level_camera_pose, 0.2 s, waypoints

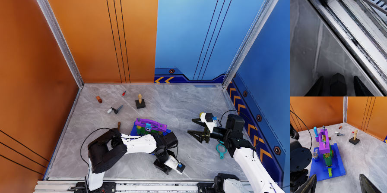R 232 668 381, -85 24 46, 48 1 88, 68. L 120 850 235, 39 86 -32, -62 -1 -78, 52. Camera 872, -1 75 66, 100 1 0
R558667345415524546548501588068 L530712309539586468438499422052

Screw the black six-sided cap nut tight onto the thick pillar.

R558667345415524546548501588067 L530713309538587469438499422052
